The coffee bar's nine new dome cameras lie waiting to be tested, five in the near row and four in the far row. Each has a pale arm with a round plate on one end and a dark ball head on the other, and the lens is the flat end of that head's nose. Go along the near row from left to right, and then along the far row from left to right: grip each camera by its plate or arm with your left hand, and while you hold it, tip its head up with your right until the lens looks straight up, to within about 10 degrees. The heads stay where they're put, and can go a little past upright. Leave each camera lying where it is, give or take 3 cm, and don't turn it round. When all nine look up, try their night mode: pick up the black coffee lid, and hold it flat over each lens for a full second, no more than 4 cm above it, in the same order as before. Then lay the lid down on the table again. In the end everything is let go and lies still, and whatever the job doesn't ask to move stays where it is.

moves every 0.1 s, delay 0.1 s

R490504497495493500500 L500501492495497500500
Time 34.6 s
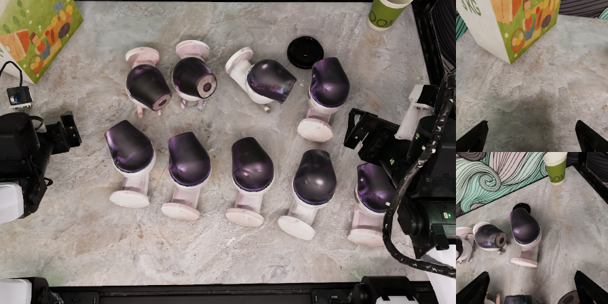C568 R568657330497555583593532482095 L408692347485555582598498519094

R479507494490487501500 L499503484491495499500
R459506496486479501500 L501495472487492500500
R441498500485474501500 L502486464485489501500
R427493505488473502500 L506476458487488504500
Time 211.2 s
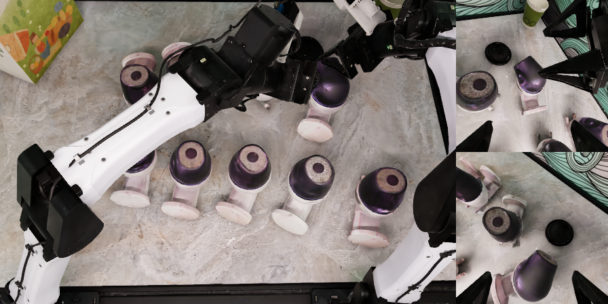C568 R556659369450577541571509570089 L535654349560567544579461452086

R514547487457529492500 L524568493489487500505
R510544484457527491500 L518571497490488502500
R505538484461522491500 L513565501491490503500
R503533485466518492500 L511557502493491503500
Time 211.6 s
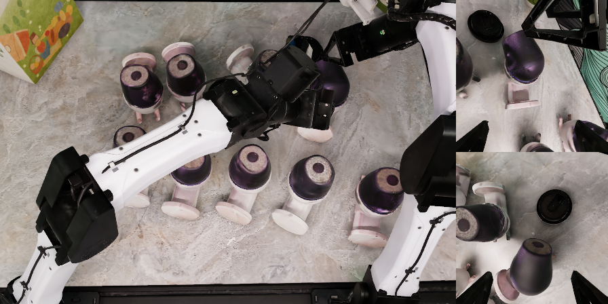C568 R560667373462589526586524545087 L543668343558570542581455463093

R503529488475513493500 L509548503495493503500
R503526490482508494500 L507543503496495504500
R502522488486505495500 L504537503498497504500
R502519489489503495500 L502532504499498504500
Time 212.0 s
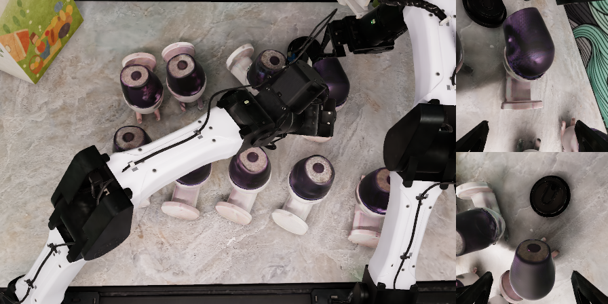C568 R560671375466592516591528531087 L545676342556572540583453470093

R502518488490502495500 L501527505500498504500
R502518489491502495500 L500527504500498504500
R502518489491502495500 L499528503499498505500
R502518490491502495500 L499529503499498505500
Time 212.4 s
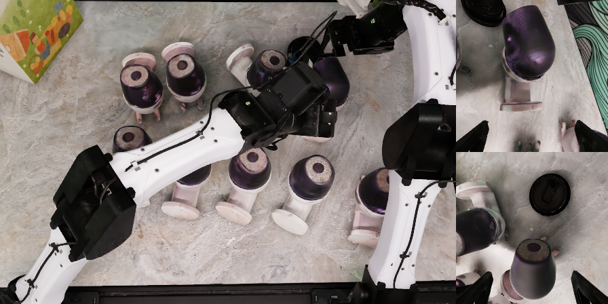C568 R560671375466593515591528530087 L546676342556572541583452470093

R501518490492501496500 L499526502499499505500
R501515492493501497500 L499519501499499504500
R501510494495500499500 L499508501
R501504498
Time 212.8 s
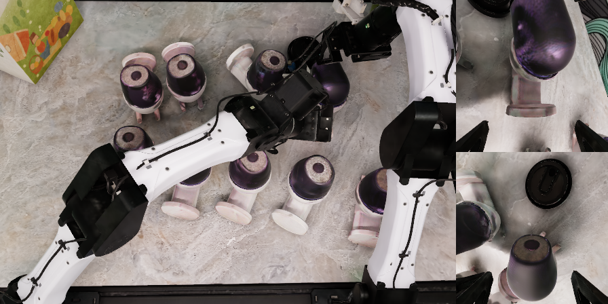C568 R560675373470595509592527527087 L545684343553575540585455472093

L500497500
R500496501 L500497500
R500495502 L500497500
R500496502 L500497500
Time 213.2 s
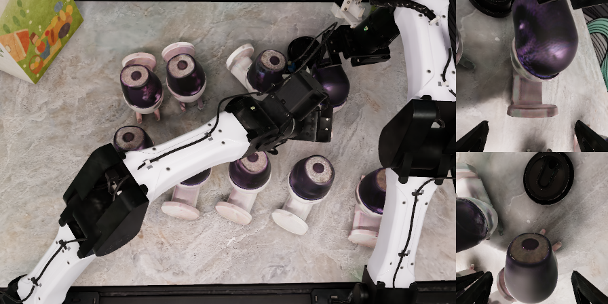C568 R560677372470595507593527526087 L545684343552575541585456472093

R500496502 L500497500
R500497502 L500497500
R500497502 L500498500
R500498501 L500497500
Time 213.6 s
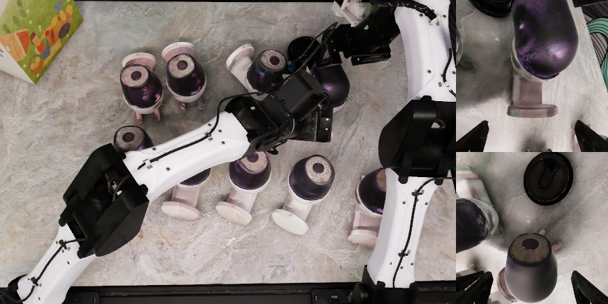C568 R560676372470595508593527527087 L545684343552575541585456472093

L500497500
L500497500
L501497500
L501497500
